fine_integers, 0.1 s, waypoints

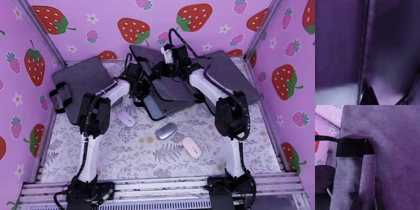R 520 -1 186, 48 68 -55, 32 -72 -62, 20. L 492 32 30, 26 -53 -81, 46 -67 58, 0. Camera -89 5 910, 49 -1 -87, -4 -100 -2
51964,-65,18566,-22527,-1410,-7597,1978,49155,3197,2958,24154,7196,1398,0

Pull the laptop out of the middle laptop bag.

51858,78,18577,-22406,-1647,-7409,0,48764,5357,6311,23592,6591,2349,0
